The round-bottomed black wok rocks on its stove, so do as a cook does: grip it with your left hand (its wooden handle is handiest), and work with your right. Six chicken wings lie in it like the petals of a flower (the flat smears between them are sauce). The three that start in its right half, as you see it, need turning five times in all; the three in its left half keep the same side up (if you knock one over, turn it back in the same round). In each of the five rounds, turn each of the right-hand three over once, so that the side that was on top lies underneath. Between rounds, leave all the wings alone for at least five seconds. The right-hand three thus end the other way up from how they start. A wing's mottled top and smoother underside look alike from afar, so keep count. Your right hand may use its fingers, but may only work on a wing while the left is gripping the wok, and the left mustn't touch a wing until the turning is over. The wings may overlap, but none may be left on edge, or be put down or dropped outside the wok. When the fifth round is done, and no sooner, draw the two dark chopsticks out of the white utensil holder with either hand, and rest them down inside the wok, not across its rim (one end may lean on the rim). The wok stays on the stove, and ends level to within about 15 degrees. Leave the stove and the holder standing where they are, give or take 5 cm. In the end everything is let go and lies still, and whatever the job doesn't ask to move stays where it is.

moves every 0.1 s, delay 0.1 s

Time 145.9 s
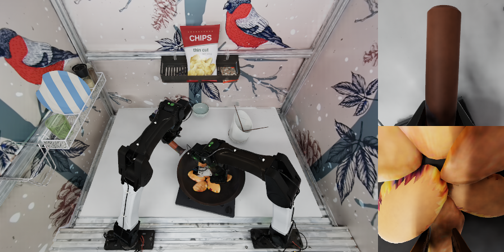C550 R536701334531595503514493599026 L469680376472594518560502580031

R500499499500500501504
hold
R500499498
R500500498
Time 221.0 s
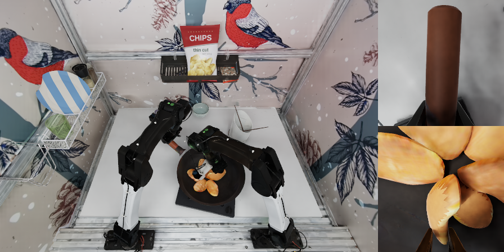C550 R535697342537593495457522587018 L468680376472594519560502580031

R503501497
R502501498
R502500498
R502500498
R502500498
R502500498
R502500498
R502500498
R502500499
R502500499
R502500499
R501496498508502499500
R500492498516503499500
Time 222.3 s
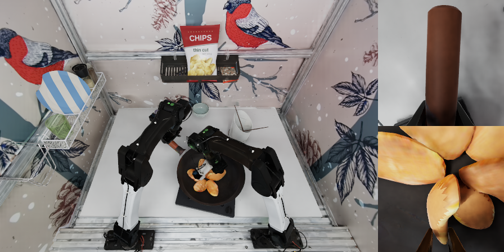C550 R535697342538592494457523587017 L468680376472594519560502580031

R499487498526505501500
R493484503535506504500
R490489508542507509500
R485494515548507514500
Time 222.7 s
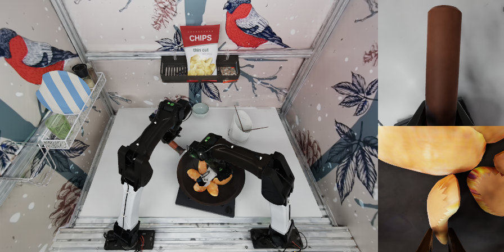C550 R540693335545589503459518590017 L468680376472594519560502580031

R481500519550507519500
R479501522551507522500
R480503523548507522500
R481504523545507522500
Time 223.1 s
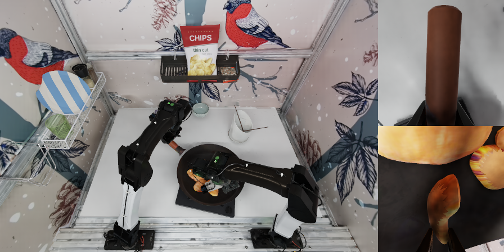C550 R545691329541583537460480589017 L468680376472594519560502580031

R478504525534507520500
R476503524524506517500
R475502523517505515500
R474502520514503514500
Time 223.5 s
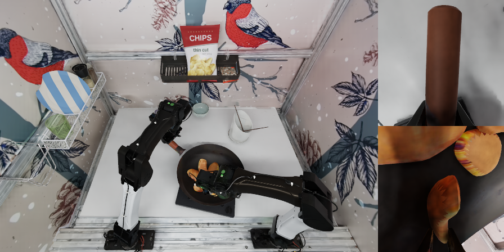C550 R546692330538575554464458583017 L468680376472594519560502580031

R473502519513503514500
R473503519512502514500
R473503518511502514500
R475502515509501514500
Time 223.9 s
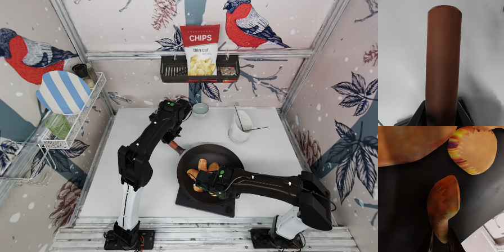C550 R546692332538573557465454582017 L468680376472594519560502580031

R477501512507501513500
R480500510506500511500
R484500508504500509500
R487500506503500508500
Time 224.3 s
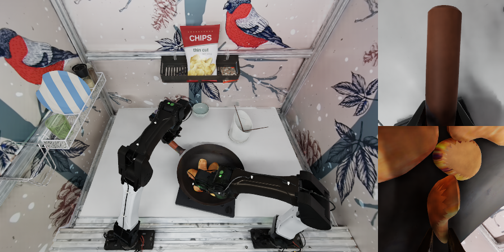C550 R543692334535572560468449580017 L468680376472594519560502580031

R490500504502500506500
R493500503501500504500
R497500501
hold
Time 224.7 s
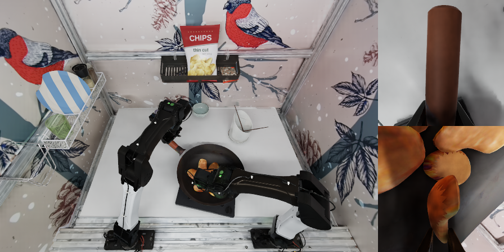C550 R540692335531572562472445578017 L468680376472594519560502580031

hold
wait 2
R504505499
R508509499
R508510496
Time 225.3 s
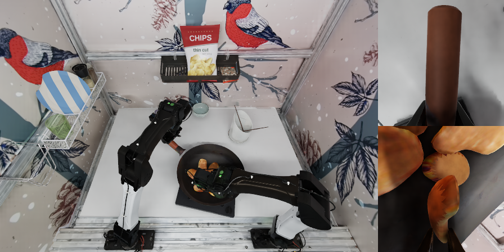C550 R540693336531572562472444578017 L468680376472594519560502580031

R504506493
R499501490500499502504
R500502487
R498499489500499501514
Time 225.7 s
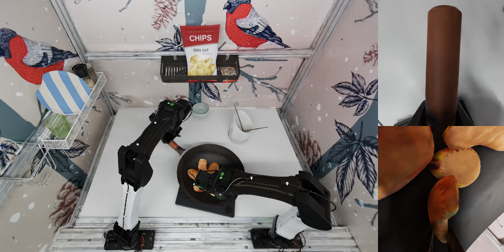C550 R542695335532572562472445579016 L468680376472594519560502580031

R498496494500499501511
R492488495496502501516
R485481494494505502508
R482483497496514510521
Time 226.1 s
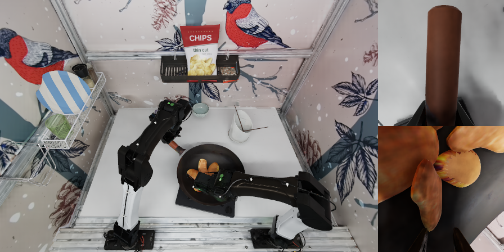C550 R540694334531572562473445579033 L468680376472594519560502580031

R487494498498521516517
R493504499499529520509
R493506501501534524500
R489505506503540528500
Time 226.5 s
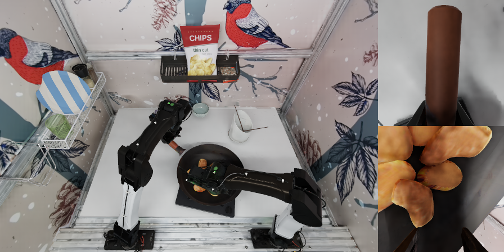C550 R535691335531577556497442581052 L468680376472594519560502580031

R487504506504543530500
R485505507504546530500
R485506507504548531500
R486507506504550530500
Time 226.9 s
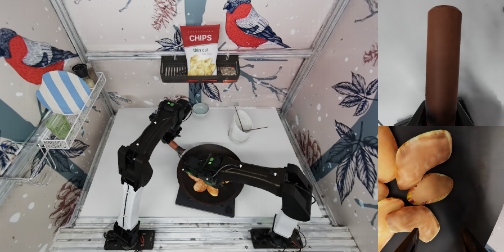C550 R530692339529583548545444569052 L468680376472594519560502580031

R486508506504552529500
R486509506504552527500
R487510506503552526500
R490511505503551524500
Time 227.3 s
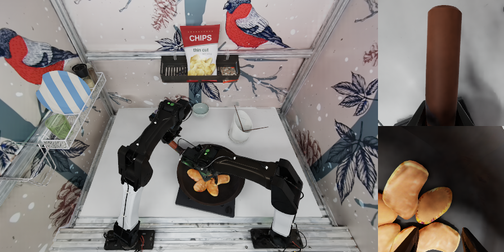C550 R526694342527588540582457539052 L468680376472594519560502580031

R491512505502550522500
R494513503502547520500
R495513502501544518500
R497509499501531512500
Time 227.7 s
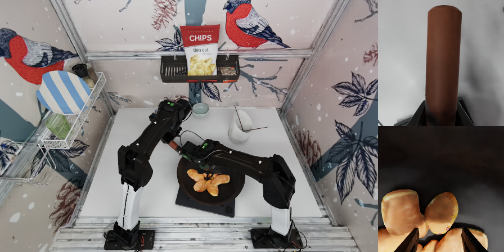C550 R524698346524592530597478488052 L468680376472594519560502580031

R495505499500519508500
R494502498500509505500
R494501499500505503500
R495501499500503502500
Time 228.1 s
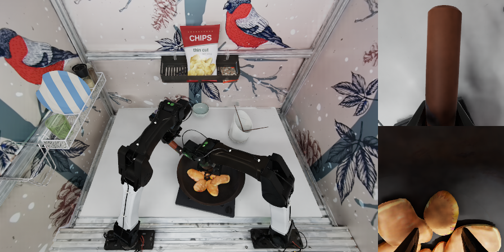C550 R524699346523594526594485470052 L468680376472594519560502580031

R496501500
R497501500
R497501500
R498500500
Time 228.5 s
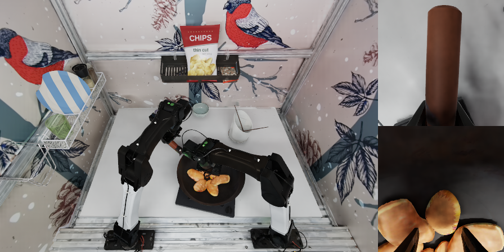C550 R523700346523594526593487467052 L468680376472594519560502580031

hold
hold
hold
R500496505506499503494
R499492510513499506494
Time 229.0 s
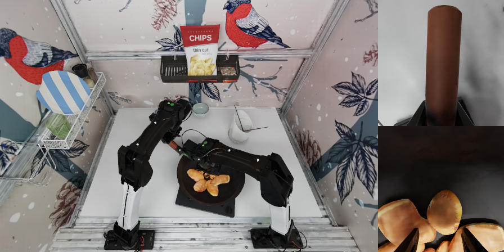C550 R523700346522594526593487467051 L468680376472594519560502580031

R499490515521499509488
R500485521527499512488
R496483525530499514488
R492485527530498515488
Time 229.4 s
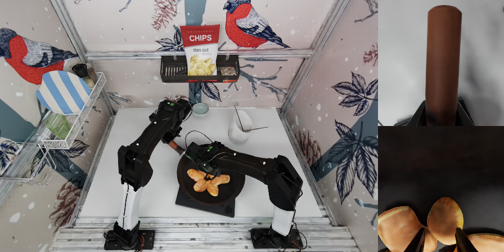C550 R524701349516591538594498465035 L468680376472594519560502580031

R491489523523498511488
R491491519516498507488
R492494518511499504488
R497500517508499502490
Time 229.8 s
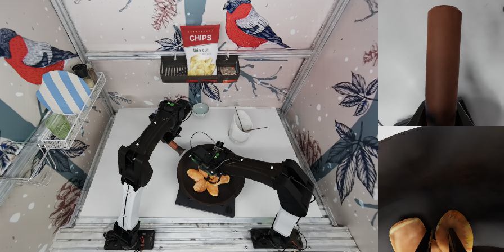C550 R523700353508584553593513466017 L468680376472594519560502580031

R501504515506499500492
R503508512504499498494
R506508509503500497495
R507506505502500496500
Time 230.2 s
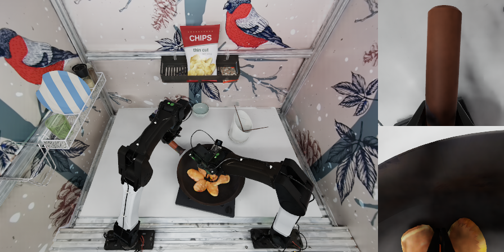C550 R521701356505583556593517468000 L468680376472594519560502580031

R513504501500502492500
R518504499498503488500
R524504496496505484504
R527500495496507482500
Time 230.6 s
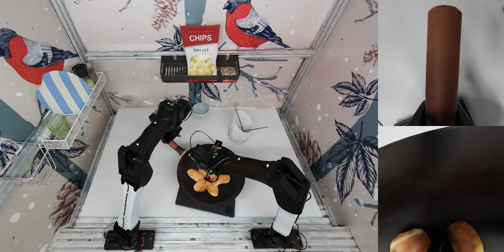C550 R522703356508583555594512467000 L468680376472594519560502580031

R521495494498506487500
R515492494500503491500
R509486491501501495500
R503480490503500498500
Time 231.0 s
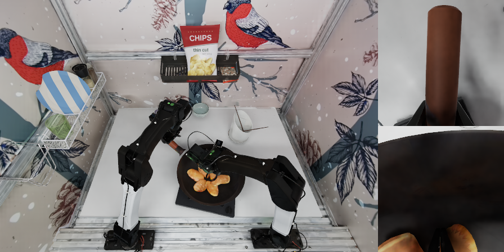C550 R526703355519584550593501462000 L468680376472594519560502580031

R500478484496505498540
R498476480489510497540
R500486479483515496535
R506508473476517493512
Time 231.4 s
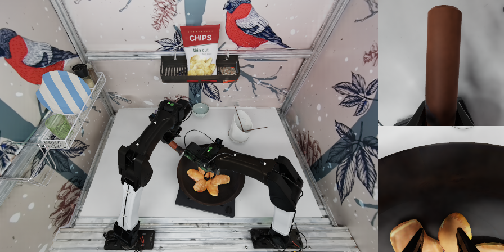C550 R525697353521585547591500459039 L468680376472594519560502580031

R514518471479513491506
R516513476485508493500
R513502484492504496500
R509497491497502498500
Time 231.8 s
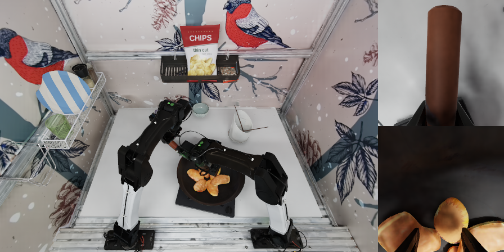C550 R524700348530591528585488449051 L468680376472594519560502580031

R506497494
R506497496
R505497497
R504497497
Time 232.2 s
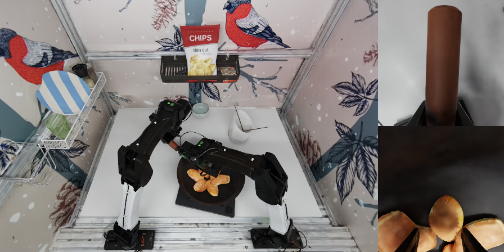C550 R524700347531591526584487448051 L468680376472594519560502580031

R503497498
R502497499
R502498499
R501498499
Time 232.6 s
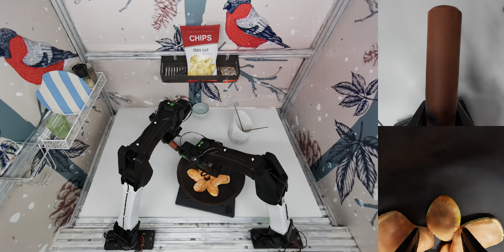C550 R525700346532591525584485448051 L468680376472594519560502580031

hold
hold
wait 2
R499502500497495500494
R498504499494489499494
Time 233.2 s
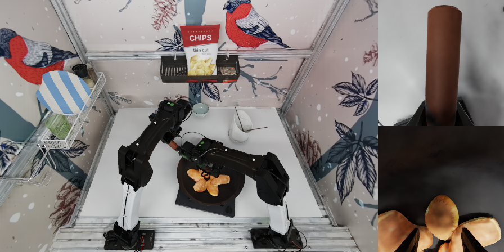C550 R526699346532591526584486448050 L468680376472594519560502580031

R498506500495490500495
R498507501496492500500
R499510504498496501500
R499512507499497502500
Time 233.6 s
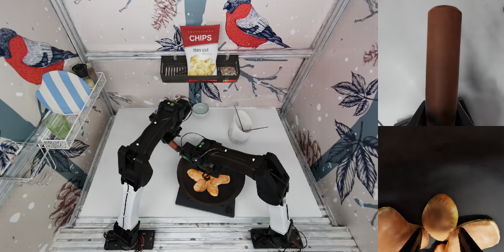C550 R526701345531592524587482454044 L468680376472594519560502580031

R500514507
R499513508
R498512508
R497511508
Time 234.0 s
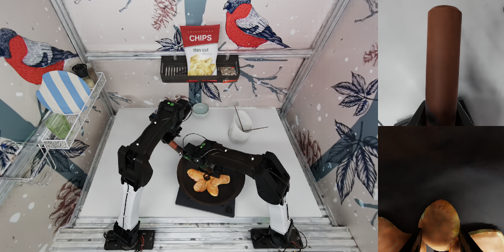C550 R527704346531592523587481455044 L468680376472594519560502580031

R498510506
R498509506
R498509506
R498508506
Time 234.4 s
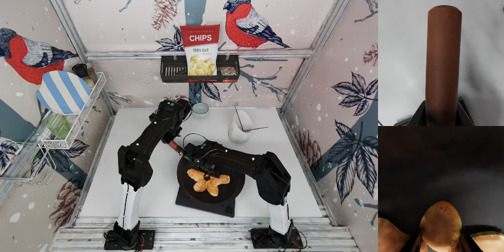C550 R527705346530592524588483456044 L468680376472594519560502580031

R498508506
R498508505
R499507504
R500507504
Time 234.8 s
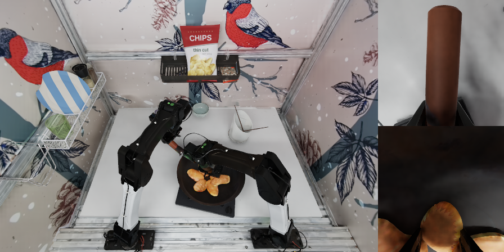C550 R527705346529593523588483457044 L468680376472594519560502580031

R500506504
R500506503
R500506503
R500506503
R500506503
R500506503
R500506503
R500506503
R500506503
R498497501
R495489498
R495487500502501498500
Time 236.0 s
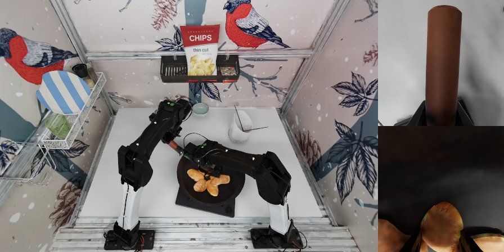C550 R527705346529593523589483457044 L468680376472594519560502580031

R493485502504500498500
R496489501504500498500
R501494499502501496500
R502498499501501496500
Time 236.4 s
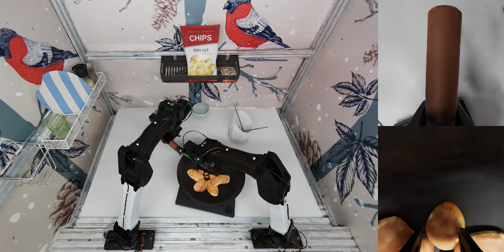C550 R526703348528593525589485457044 L468680376472594519560502580031

R502501499501501497500
R503504500501500497500
R503506500501500497500
R503508501501500497500
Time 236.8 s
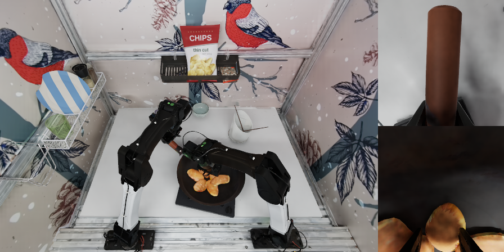C550 R526704348528592525589485456044 L468680376472594519560502580031

R502508502
R501507502
R501506502
R501505501
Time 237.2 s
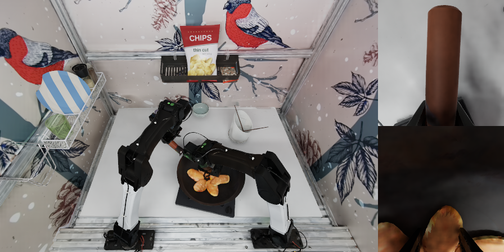C550 R527705348529592526589484456044 L468680376472594519560502580031

R501504501
R501504501
R501504501
R501504501
R501504501
R501503501
R500503500
R500503500
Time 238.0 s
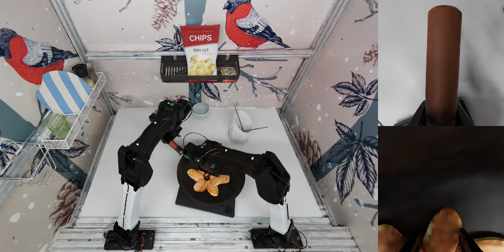C550 R527705348530592526588483456044 L468680376472594519560502580031

R499503500
R499502500
R499502500
R499502500
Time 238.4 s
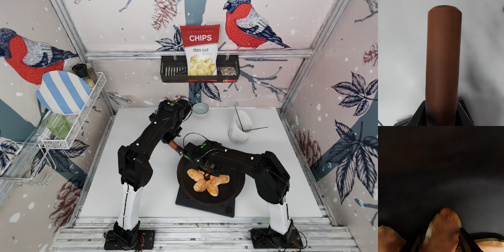C550 R527706348531592526588482457044 L468680376472594519560502580031

R498502500
R498502500
R498502500
R498501500
R497501500
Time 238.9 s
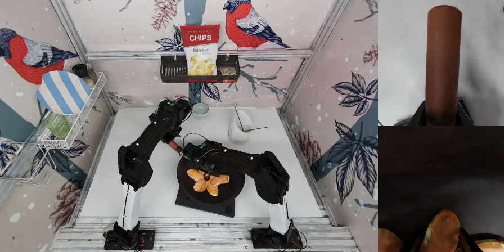C550 R528706348532591526588482457044 L468680376472594519560502580031

R497501500
R497501500500500501494
R497502500500500501494
R498502499500500501488
R498501499500500501488
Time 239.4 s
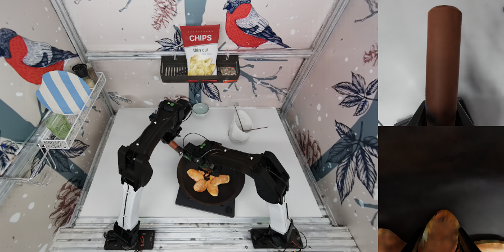C550 R528706348531591526588482457041 L468680376472594519560502580031

R498500499500500500488
R498499498500500500504
R497493496
R495488495
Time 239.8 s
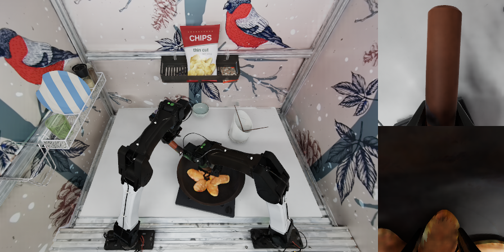C550 R527706348531591526588482457041 L468680376472594519560502580031

R493480493
R491472491
R492473491
R496475490
